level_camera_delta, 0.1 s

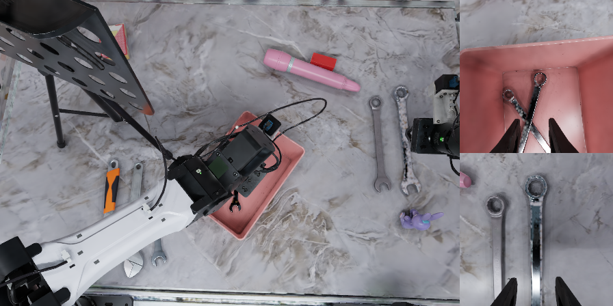R 397 687 226, 1 91 41, 100 1 -3, 38. L 31 679 168, 31 86 41, 76 4 -65, 32. Camera 755, -1 97 26, 100 1 0

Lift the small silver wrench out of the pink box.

R500500500500500500501 L501502502500500500501
